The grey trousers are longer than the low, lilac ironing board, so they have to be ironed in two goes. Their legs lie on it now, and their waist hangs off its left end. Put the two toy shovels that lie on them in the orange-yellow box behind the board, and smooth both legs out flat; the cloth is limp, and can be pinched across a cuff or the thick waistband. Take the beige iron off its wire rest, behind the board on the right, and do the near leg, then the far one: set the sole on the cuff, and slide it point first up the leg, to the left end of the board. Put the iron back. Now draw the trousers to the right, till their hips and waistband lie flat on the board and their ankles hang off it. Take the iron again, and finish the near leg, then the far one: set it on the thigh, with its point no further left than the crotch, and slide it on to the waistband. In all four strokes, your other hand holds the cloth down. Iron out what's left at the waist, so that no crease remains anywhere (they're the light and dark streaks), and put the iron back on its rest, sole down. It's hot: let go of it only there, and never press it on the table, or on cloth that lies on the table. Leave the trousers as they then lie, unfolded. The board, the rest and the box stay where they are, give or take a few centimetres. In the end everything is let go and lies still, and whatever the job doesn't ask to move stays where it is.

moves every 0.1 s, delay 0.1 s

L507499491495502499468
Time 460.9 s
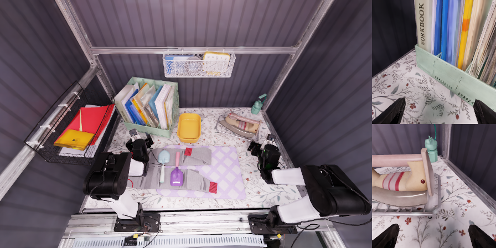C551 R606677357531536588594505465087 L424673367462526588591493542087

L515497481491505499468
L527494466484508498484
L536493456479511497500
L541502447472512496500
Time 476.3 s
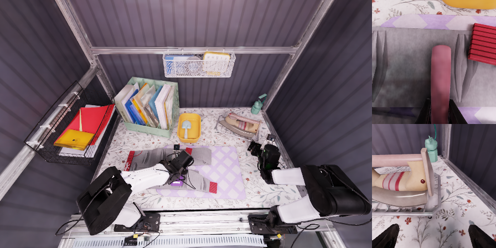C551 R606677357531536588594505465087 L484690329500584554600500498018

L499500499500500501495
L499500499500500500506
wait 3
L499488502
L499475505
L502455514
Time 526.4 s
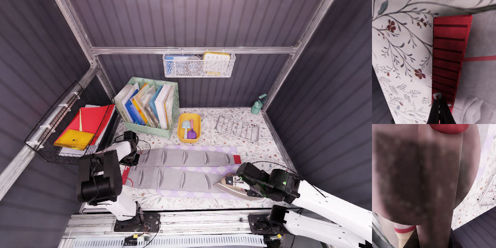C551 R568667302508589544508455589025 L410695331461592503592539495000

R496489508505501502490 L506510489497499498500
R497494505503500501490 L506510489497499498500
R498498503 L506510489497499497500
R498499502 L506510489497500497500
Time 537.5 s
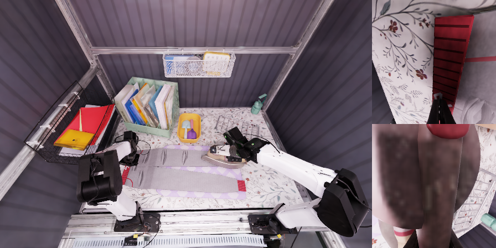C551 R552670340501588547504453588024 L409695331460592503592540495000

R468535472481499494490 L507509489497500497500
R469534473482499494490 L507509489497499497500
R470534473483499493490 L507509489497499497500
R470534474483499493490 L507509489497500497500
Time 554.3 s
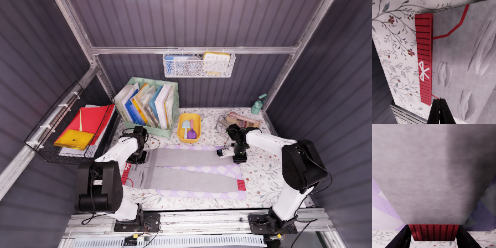C551 R571692338514599499504500600053 L423682328463593500593537496000

R501502500
R501503500
R500502500
R500502500
R500502500
R501502500
R501502500
R501492500
R500481501501500500490
R511481501
R522481500
R537484500
R549485498
R553488497
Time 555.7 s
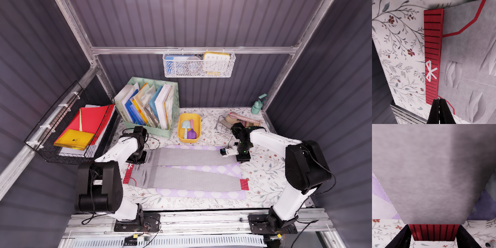C551 R579691338512599498505501600053 L423682328463593500593537496000

R554491498502497498490
R553493500503496498490
R553494501504495498490
R553494502504494497490
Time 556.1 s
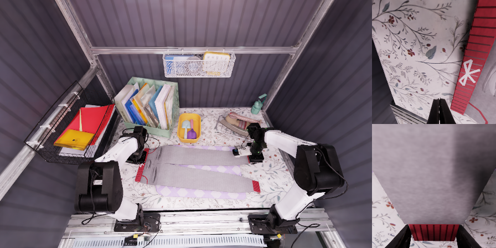C551 R596692337511599496507503600053 L423682328463593500593537496000

R553493503504494497490
R552493504504493497490
R553495503503494497490
R554496502503494497490
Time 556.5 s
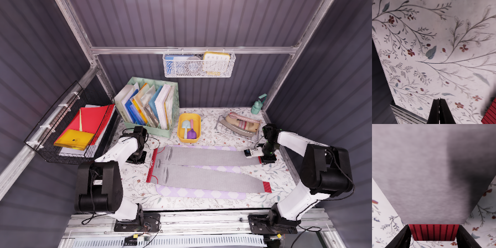C551 R612693337511599499506501600053 L423682328463593500593537496000

R553498502502494497490
R545499504502494497490
R537497507502494497490
R523494509502494497490
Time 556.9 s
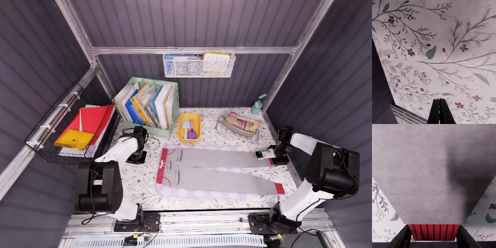C551 R626694335511599499505501600053 L423682328463593500593537496000

R513493509502495497490
R507493507502496497490
R505493506502496497490
R505493505501497497523
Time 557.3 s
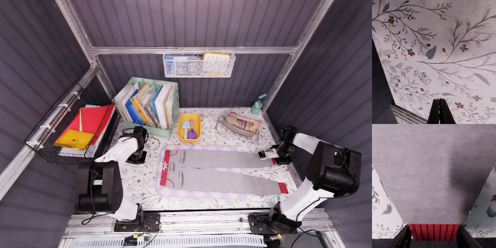C551 R629694336512599500503500600053 L423682328463593500593537496000

R505493505501497497523
R505493504501498498520
R503495503
R501496501
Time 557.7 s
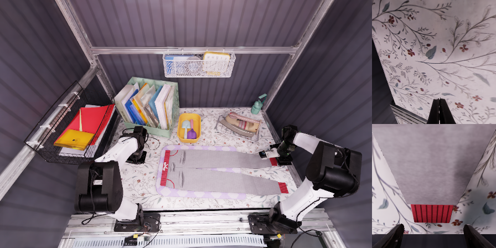C551 R630693337514599501499499600074 L423682328463593500593537496000

R500498500
R500498499
R499498499
R499498499
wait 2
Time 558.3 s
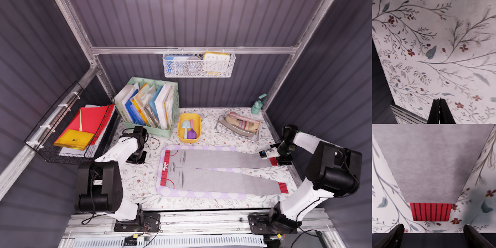C551 R630693337514599501499499600074 L423682328463593500593537496000

hold
hold
hold
R500486501 L512500499500500494490
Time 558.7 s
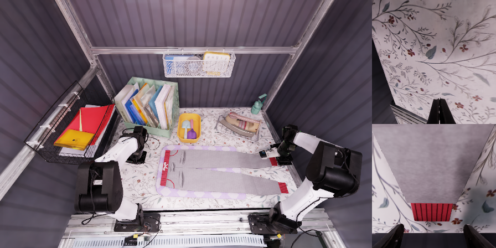C551 R630693337514599500500500600074 L423682328463593500593537496000

R500474501 L524499499499500489500
R491459509504501500481 L544497497499500479500
R481451514506503500481 L559495495498499471500
R465458523509507501489 L571495491497498465500
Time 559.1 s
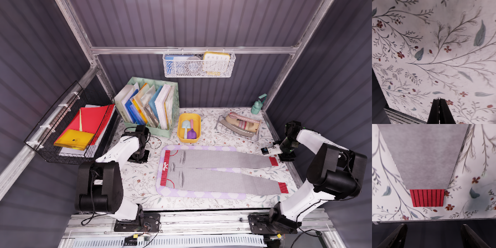C551 R630682340516599505502495600056 L433682329476597501597524493000

R451468531511509502500 L577494489496497462500
R445477536513511503500 L579492488496497461500
R446479539515514504500 L579490489496497460500
R449477543517515504500 L565495491497496466500
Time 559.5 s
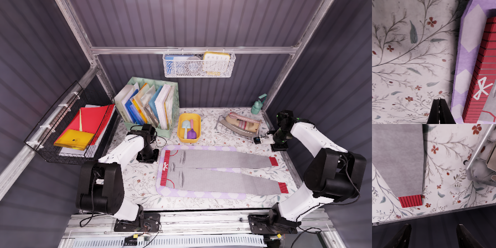C551 R614672351515597517508482598056 L454681327510599498599490493000

R450475546518516503500 L551500494498496472500
R451476547518516503500 L533511495499496481500
R451480548518516502500 L521518496499497488500
R456487552518517502500 L513518497499498492500
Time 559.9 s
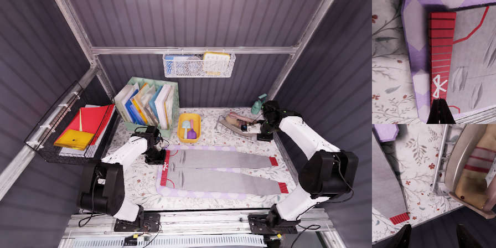C551 R596661364514593533520465592056 L465683326529596497596471495000

R461490557519518502500 L509516499499498494500
R480496564514514501500 L506514499499498496500
R497501568510510500500 L505514498499499496500
R509507558505507500500 L504514497499499497500
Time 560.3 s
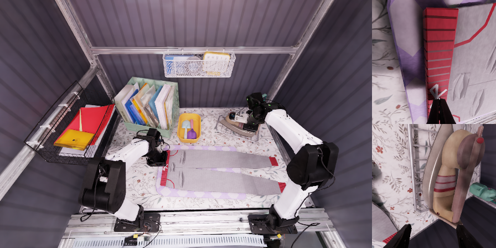C551 R585656382517588545530452582056 L466687326531595498595469495000

R514514541501504499500 L504515496498499497500
R511515520 L504511496498499497500
R504513510 L504510495498499497500
R499511506 L503510495498499497500
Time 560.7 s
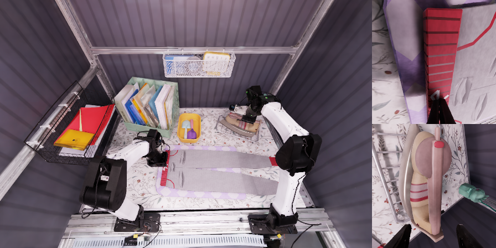C551 R590657391519587545535451580056 L467689327532595498595468495000

R498510507 L503510495498499497500
R498510508 L503510495498499498500
R498510508 L503510494498499498500
R498509508 L502510495498499498500
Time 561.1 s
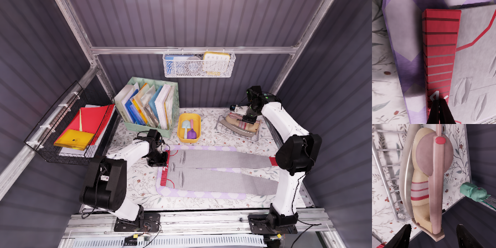C551 R590658390519588544535452581056 L467689327532595498595468495000

R498506507 L502510495498499498500
R498501506 L502509494498499498500
R498497504 L502509494498499498500
R498497502 L502509494498499498500
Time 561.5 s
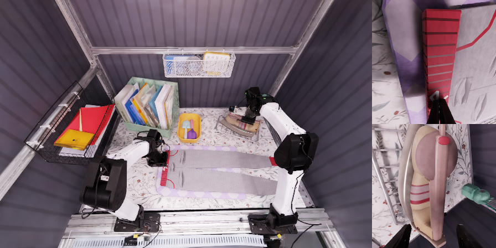C551 R590660392520588544534452581056 L467689327532595498595468495000

R498498501 L502510494498499498500
L502510494498499498500
L502509495498499498500
L502510494498499498500
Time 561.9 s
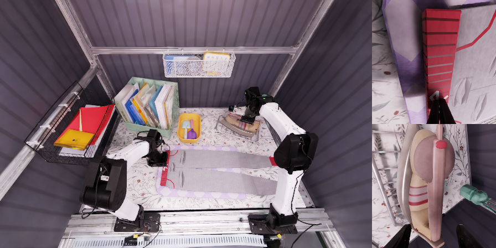C551 R590660393519587545533451581056 L467689327532595498595468495000

L502509495498499498500
R503509506 L502509495498499498500
R506519512 L502510494498499498500
R508528517 L502509494498499498500
R509535519 L502510494498499498500
R510533517 L502509495498499498500
R510528517 L502509495498499498500
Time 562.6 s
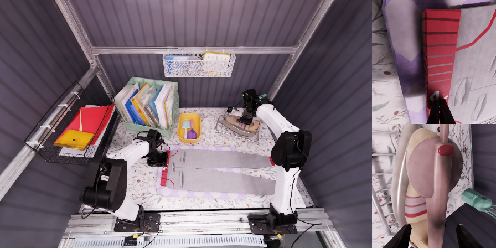C551 R590670397520588544532452582056 L467689327532595498595468495000

R508516512 L502509495498499498500
R505508508 L502510494498499498500
R503503504 L502509494498499498500
R502502503 L502509495498499498500
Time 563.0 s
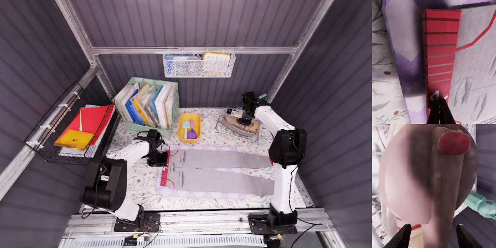C551 R592673400520587545532451581056 L467689327532595498595468495000

R502502502 L502509494498499498500
R502503501 L502509495498499498500
R502503501 L502509495498499498500
R502504500 L502509495498499498500
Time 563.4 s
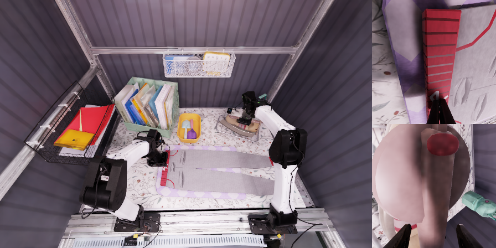C551 R592673400520587545533450580056 L467689327532595498595468495000

R500504499 L502509494498499498500
R499503499 L502509494498499498500
L502509494498499498500
L502510495498499498500
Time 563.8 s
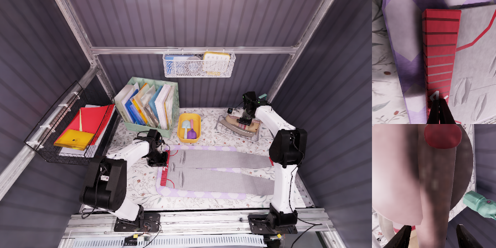C551 R593673400520587545533451581056 L467689327532595498595468495000

L502510494498499498500
R500501499500499500460 L502509494498499498500
R500501499500499500460 L502509495498499498500
R500501499500500500463 L502509494498499498500
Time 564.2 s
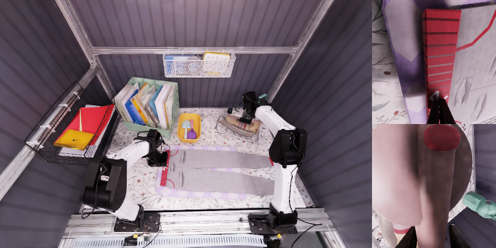C551 R592673400519587545533451581025 L467689327532595498595468495000

R501500499500500499476 L502509494498499498500
R501500499500500499476 L502510494498499498500
R500500499500500499476 L502509494498499498500
L502509494498499498500
L502509495498499498500
L502509495498499498500
L502510494498499498500
L502509494498499498500
L502509494498499498500
L502510495498499498500
L502510494498499498500
R502478505506500500490 L502509494498499498500
R503456510512501500490 L502509495498499498500
R503433515518502500490 L502510494498499498500
R504410519524503500490 L502509494498499498500
R503398516524503500490 L502509494498499498500
R502386513524503500490 L502509495498499498500
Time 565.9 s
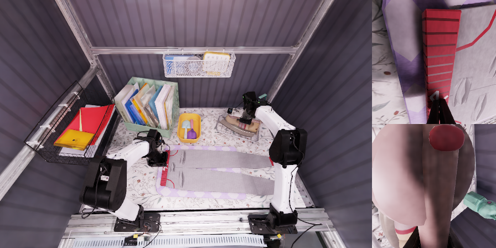C551 R592673400519588544533452581025 L467689327532595498595468495000

R494386495524501500490 L502510494498499498500
R485395476524499500490 L502509495498499498500
R477412454521497501490 L502509494498499498500
R468425446520496501490 L502510494498499498500
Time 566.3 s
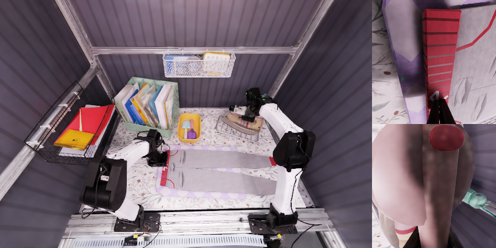C551 R590662390518587546532451581025 L467689327532595498595468495000

R465433451522496502490 L502510495498499498500
R466438458524496503490 L502509495498499498500
R469440462525498503490 L502509494498499498500
R471442462525499504490 L502509494498499498500
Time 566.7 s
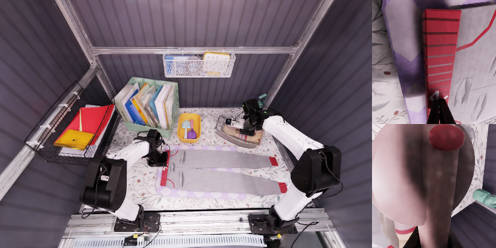C551 R578661366512589544523454586025 L467689327532595498595468495000

R471452460522499503490 L502509495498499498500
R471462456518499503490 L502509495498499498500
R472473452515499503490 L502509495498499498500
R473481449512499502490 L502509494498499498500
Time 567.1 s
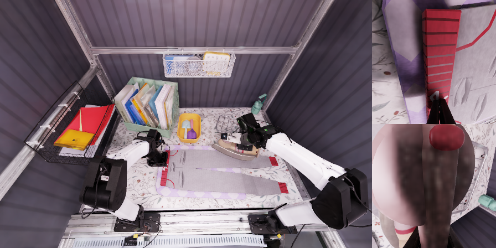C551 R567662345508588546514453587025 L467689327532595498595468495000

R475485445510499502490 L502510495498499498500
R476486444508500501490 L502509494498499498500
R479486448508501501490 L502509494498499498500
R482486452508502501490 L502509494498499498500
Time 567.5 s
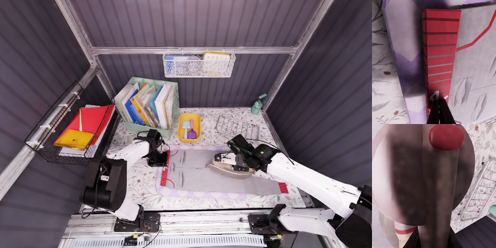C551 R556668321504591542503458591025 L467689327532595498595468495000

R489484466510504502490 L502510495498499498500
R495484476509506501490 L502509495498499498500
R502483491508507501490 L502510494498499498500
R506483500508507501490 L502509495498499498500
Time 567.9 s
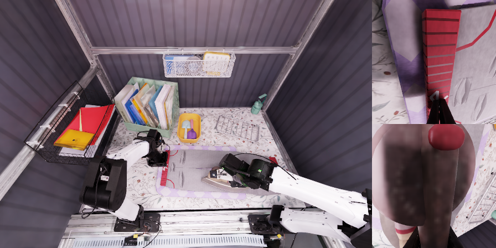C551 R551668309503590543501457590025 L467689327532595498595468495000

R507483505508506501490 L502509494498499498500
R507483506508505500490 L502510494498499498500
R507483506508504500490 L502510495498499498500
R507483506507503500490 L502509494498499498500
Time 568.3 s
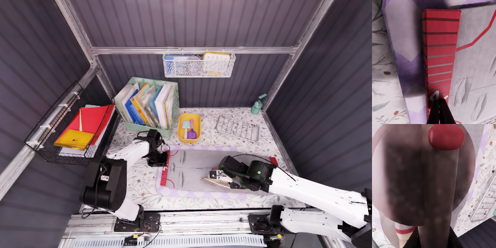C551 R551669309504590543504456590025 L467689327532595498595468495000

R506483506507503500490 L502509494498499498500
R503484508507502500490 L502509494498499498500
R500487509507502501490 L502510494498499498500
R496489508505501502490 L502510495498499498500
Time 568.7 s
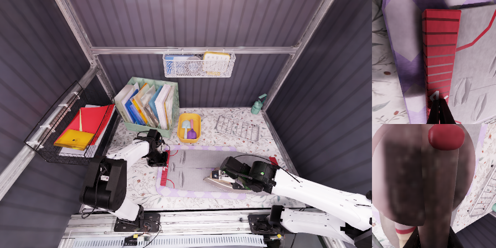C551 R554667309507589546504454589025 L467689327532595498595468495000

R494490507504500503490 L502509494498499498500
R494492505503500503490 L502510494498499498500
R495495504502500502490 L502510494498499498500
R496498502 L502510494498499498500
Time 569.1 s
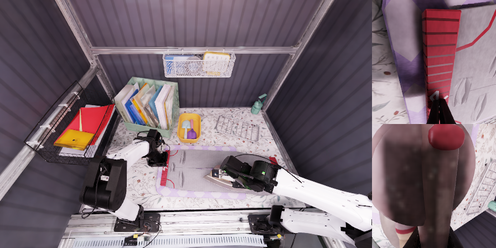C551 R553665310506587548505451587025 L467689327532595498595468495000

R497499502 L502509495498499498500
R498500501 L502510494498499498500
R498500501 L502509494498499498500
R498504501 L502510494498499498500
R499509501 L502509494498499498500
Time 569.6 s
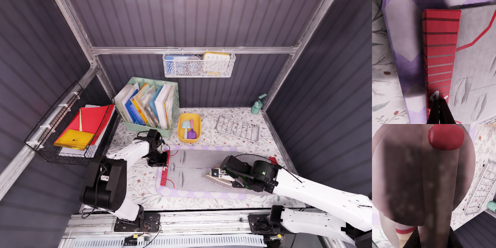C551 R553664310505587549506451587025 L467689327532595498595468495000

R499514501 L502509495498499498500
R500519500 L502509495498499498500
R508532488493499496490 L502509494498499498500
R515542477486498492490 L502509494498499498500
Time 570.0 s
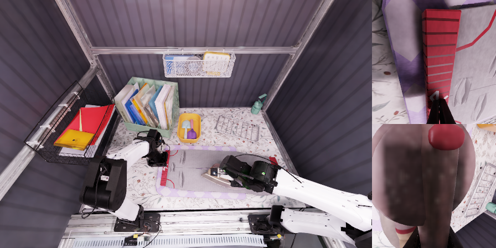C551 R551666311503586551507449586025 L467689327532595498595468495000

R518546470482498491490 L502510494498499498500
R499536477484498497490 L502510494498499498500
R482530482486497501490 L502509494498499498500
R481530482486497502490 L502509495498499498500
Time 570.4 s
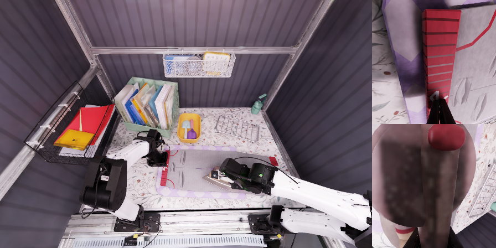C551 R553669310506587549506451587025 L467689327532595498595468495000

R473530483486497502490 L502510494498499498500
R467529483486498503490 L502510494498499498500
R459529483486498503490 L502509494498499498500
R456529482486498503490 L502509495498499498500
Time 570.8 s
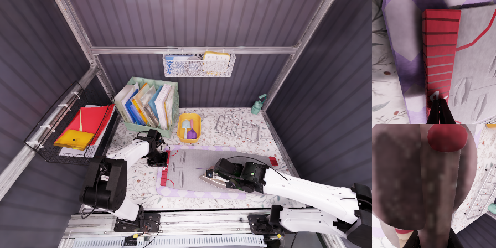C551 R545669311507587549505450587025 L467689327532595498595468495000

R458528482486498503490 L502510494498499498500
R460528482486499502490 L502509494498499498500
R461529482486500502490 L502510494498499498500
R461531482486500501490 L502510494498499498500
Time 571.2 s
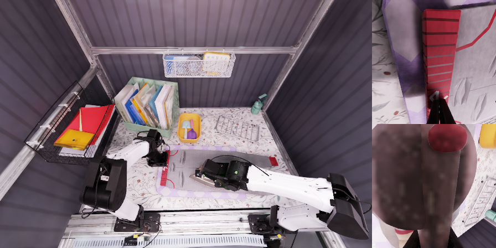C551 R533669312505586550505450586025 L467689327532595498595468495000

R462534481486500501490 L502510494498499498500
R463534481486500500490 L502509494498499498500
R464534481486500500490 L502510494498499498500
R464534480485500499490 L502510494498499498500
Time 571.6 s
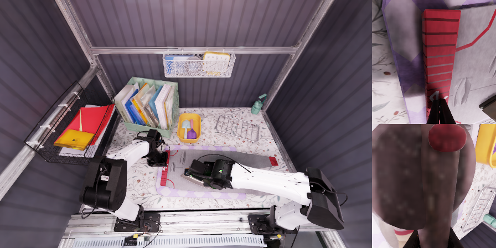C551 R521669313505586551506449586025 L467689327532595498595468495000

R465535479485499499490 L502509494498499498500
R465537479485499498490 L502510494498499498500
R468539479485499498490 L502509494498499498500
R472540478484499498490 L502509494498499498500
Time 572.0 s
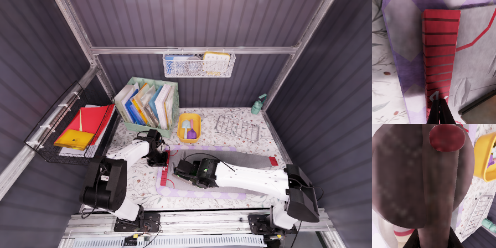C551 R509669315504586552507448585025 L467689327532595498595468495000

R481542478484499497490 L502509494498499498500
R493531483488500496490 L502510494498499498500
R501518488492500496490 L502510494497499498500
R500519487492499497490 L502510494497499498500
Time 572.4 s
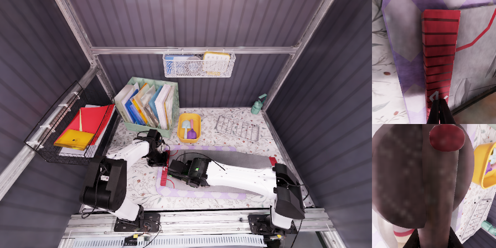C551 R505669315504586551507448585025 L467689327532595498595468495000

R500521487492499497490 L502509494498499498500
R500523487492498497490 L502509494498499498500
R500525487492498497490 L502510494497499498500
R500500500500500500490 L502510494497499498500
L502509494498499498500
L502509494498499498500
L502510494497499498500
L502510494497499498500
L502509494498499498500
L502509494498499498500
L502510494497499498500
L502509494497499498500
L502509494498499498500
L502509494498499498500
L502510494497499498500
R505496499500500498490 L502510494497499498500
R511490498500499496490 L502509494498499498500
R515481498500499496490 L502509494498499498500
R520472498500499496490 L502509494497499498500
